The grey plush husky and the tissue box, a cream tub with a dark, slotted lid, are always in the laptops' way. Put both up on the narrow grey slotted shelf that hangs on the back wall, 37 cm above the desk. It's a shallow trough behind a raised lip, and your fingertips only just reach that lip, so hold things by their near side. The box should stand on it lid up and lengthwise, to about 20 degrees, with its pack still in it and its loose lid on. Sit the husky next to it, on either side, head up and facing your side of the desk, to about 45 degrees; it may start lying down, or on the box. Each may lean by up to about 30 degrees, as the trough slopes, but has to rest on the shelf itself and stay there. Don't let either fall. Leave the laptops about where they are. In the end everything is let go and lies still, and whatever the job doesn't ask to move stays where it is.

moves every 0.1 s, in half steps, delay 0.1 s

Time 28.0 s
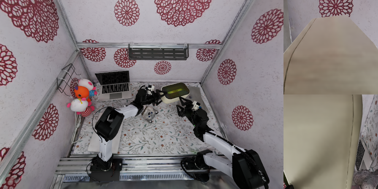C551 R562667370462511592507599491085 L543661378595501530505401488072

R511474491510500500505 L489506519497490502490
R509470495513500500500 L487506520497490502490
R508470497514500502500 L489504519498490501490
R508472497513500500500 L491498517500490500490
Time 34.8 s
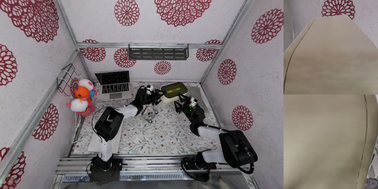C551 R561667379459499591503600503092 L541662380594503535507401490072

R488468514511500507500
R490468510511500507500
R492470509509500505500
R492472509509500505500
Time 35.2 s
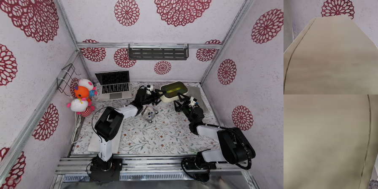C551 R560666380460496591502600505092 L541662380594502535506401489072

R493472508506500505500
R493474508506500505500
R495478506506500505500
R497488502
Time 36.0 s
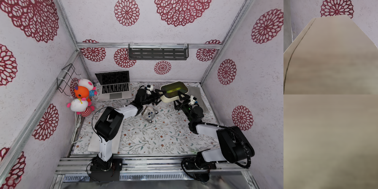C551 R559663381460492591500600509092 L541661380594502534506401489072

hold
R498502501500500500460
R498504501500500500460
R498504501500500500460
R500502500502500499460 L501506502
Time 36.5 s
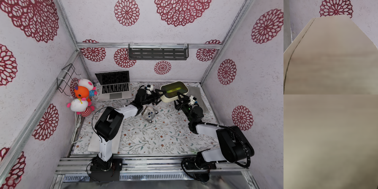C551 R559663381460492591500600508072 L541661380594501534506401488072

R500502500502500499460 L500506500
R499500498502500499460 L500504500
L500504500
L500504500
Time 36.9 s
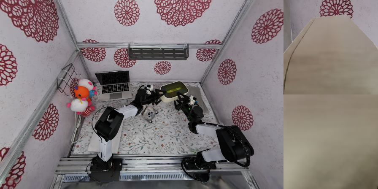C551 R559663381460492591499600508072 L541661380594501534506401488072

hold
L500504500
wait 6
R500498500 L500504500498500501521
R500496500 L500504500498500501521
L485504494498500501519
R502488499 L471508489
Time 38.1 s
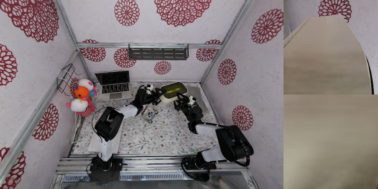C551 R558665381460494591501600507072 L541661380594500534505401487092

R503486498 L439508477501500507500
R504482499505500504490 L409504464506498511500
R504478499506500505490 L416500469525490526500
R504478499508500504490 L442504477541486539500
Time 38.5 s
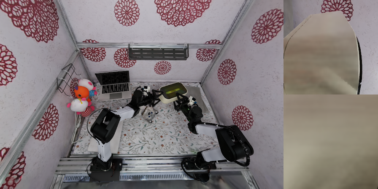C551 R558666381459496591502600506072 L533661376594502535507401486092

R505468509506502505490 L469520483551482556500
R505456519505502504490 L479548486551480566500
R505424546505506504490 L477568487550478578500
R507394571504510502490 L471576489549480583500
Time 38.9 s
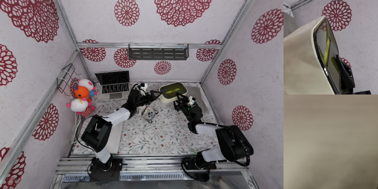C551 R558665382459496591502600505072 L529655373590507542526412460092

R514368580504516502490 L467576487547482587500
R519368577500520500490 L465574487547486590500
R522378564493522498490 L462574484545492594500
R523386553488524497490 L459568483545496594500
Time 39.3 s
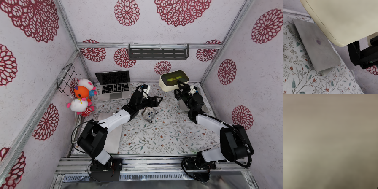C551 R558644394465491593501599510072 L528661370582524552555440442092

R523392540485524497490 L457560480543502595500
R522394531484526495490 L454552477543506595500
R517406532485526494490 L454548473540510598500
R512418539485526494490 L451548472539512599500
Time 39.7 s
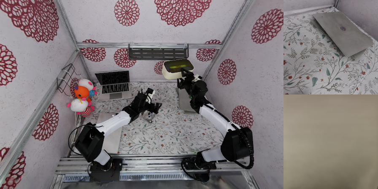C551 R560627401474493596502600508072 L526667367571540558569475432092

R504446558484522495490 L448550469536516599500
R499470574482522493490 L444552467533520598500
R499494590482520493490 L442550467530522601500
R496502596485518494490 L440546465529526599500
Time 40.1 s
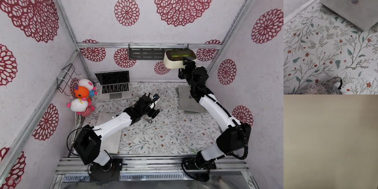C551 R561612411486497599504600504072 L522672362555555562562522425092

R495500595489514496490 L440542465527528600500
R495494592493512498490 L438542462526530599500
R500488586499508498490 L438540462523532598500
R504486580 L436538463521534600500
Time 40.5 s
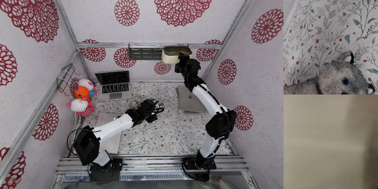C551 R559615429492503600506600497072 L518677357540565564533555423092

R506486574 L435536465520536598500
R509488571 L435534465519538599500
R512492559 L436532466518536595500
R512498549 L437532468515534592500
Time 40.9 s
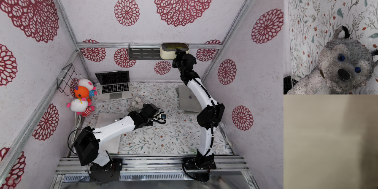C551 R558615442494503600506600498072 L514681352525570567493570429092

R508510529 L440530471511528580500
R505516516 L442530474508524572500
R505516506 L446530479505516559500
R505516506 L448530482502510549500
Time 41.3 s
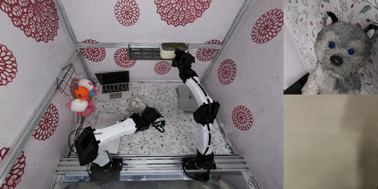C551 R559619447495505600507600496072 L511682349515570570463569438092

R507504502 L453530485499506538500
R508506501 L455530487496502531500
R507506499 L457528487495500526500
R508506497 L459528486494498525500
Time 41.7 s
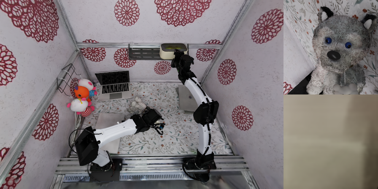C551 R559620448495501600506600499072 L509682349511569572454568442092

R508506497 L459528486493498523500
R508506497 L466524489493498521500
R509506495 L475516491495500514500
R509506495 L485508494496500508500
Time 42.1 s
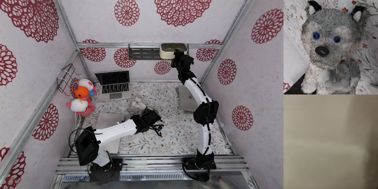C551 R559620449495500600506600500072 L506684348506571570449563441092

R508506497 L492504496
R508506497494500499490
R508506497494500499490 L501496502
R508506497 L502494503
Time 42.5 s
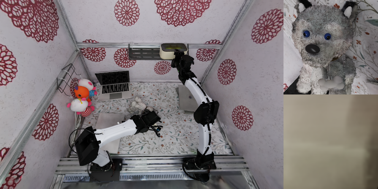C551 R559620448493500600506600500072 L504686347503572569447560440092

R506506498 L504494502
R502506499 L504496502
R498506501 L506496501
R498506501 L504496502
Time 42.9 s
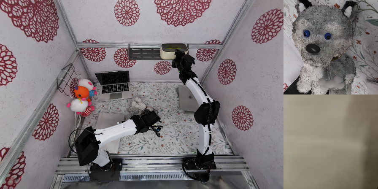C551 R560620448493502600506600499072 L504685347503572569447560440092

R498504501 L504496502
R498504501 L504496502
R498504501 L504496502
R498504501 L504496502
R498504501 L504496502
R498504501 L504496502
R498504501 L504496502
R498504501 L504496502
R498504501 L503496500
R498504501
R498504501
hold
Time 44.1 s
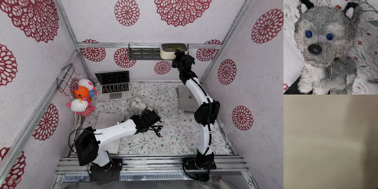C551 R560620448493502600506600499072 L504685347504572569447560440092

hold
R498500501499500498522 L482506522502496503500
R500496500497500500522 L463510547502494506500
R500494500497500500520 L456514554502492506500
R498492501 L450522556500494510500
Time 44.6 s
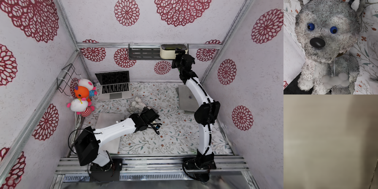C551 R560620447493503600507600497092 L501684351502571570449561439092

R498496504 L452532555497498512500
R498502507 L457538546495500514500
R498506507 L461550545494502512500
R496506508 L470562543491506512500
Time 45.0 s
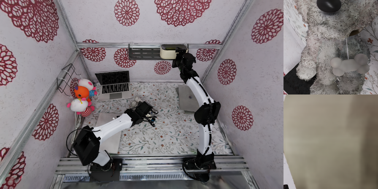C551 R560618447493504600507600497092 L494683360498569572452563438092

R497508500 L479570544489508509500
R500506490 L485572542489510506500
R501504482 L494572538488512501500
R501494472 L497572535490512500500
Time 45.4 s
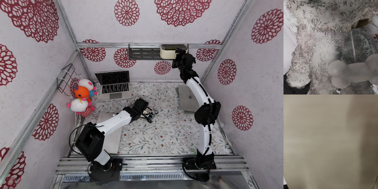C551 R560621446493506600507600494092 L489688369497571571450560438092

R501474466510500503500 L500560523490510500500
R500474464508500501500 L502548509491508502500
R503474458510502503500 L505538496492506503500
R505476454508502501500 L502536496494504502500
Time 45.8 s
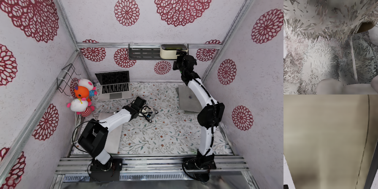C551 R561621442494507600508600494092 L489692373500572570449560438092

R503478455508500501500 L501536494494502505500
R498474458510500503500 L498538494494502505500
R496478465510500503500 L497534492494502505500
R494484472507500502500 L497524492495502504500
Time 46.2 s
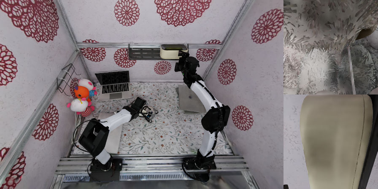C551 R563619436495507600508600494092 L489694374501572570449560439092

R492488476507498502500 L498510497
R491490479507498502500
R492492476507498502500
R492490476507498502500
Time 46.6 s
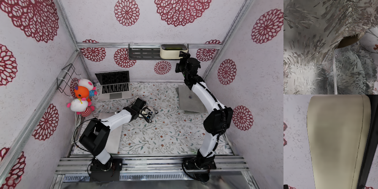C551 R564618432495506600508600495092 L489696373501573568447558438092

R490488480507498502500
R490486487507498502500
R490488490507498502500
R491494495
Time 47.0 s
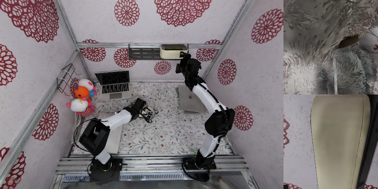C551 R564618430495505600507600495092 L489696373501573568447558438092

R489494493
R489494493
R491492495
R495492496
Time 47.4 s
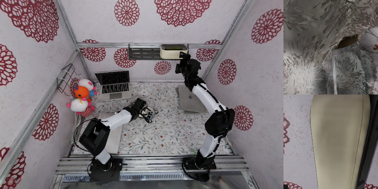C551 R563618430494504600507600496092 L489697373501573568447558438092

R500494497
hold
hold
hold
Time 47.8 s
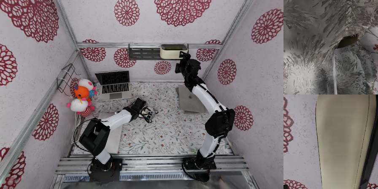C551 R562616429494502600507600498092 L489697373501573568447558438092

R501504502
R500504503
R500504503
R500504503
hold
R500504503
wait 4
L500500500500500500460
L500500500498500501460
L500500500498500501460
